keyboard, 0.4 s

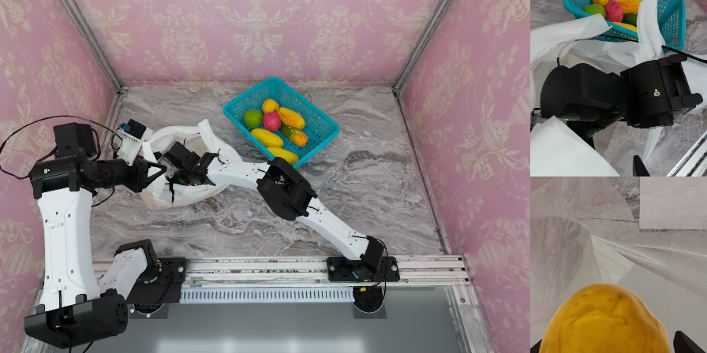R -314 844 422, -71 71 4, 35 29 89, 83. L -254 610 358, 56 66 51, 79 -24 -56, 20. Camera 872, 1 88 48, 100 -1 0

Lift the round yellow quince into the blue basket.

R> a1 f1 x11 L> x10
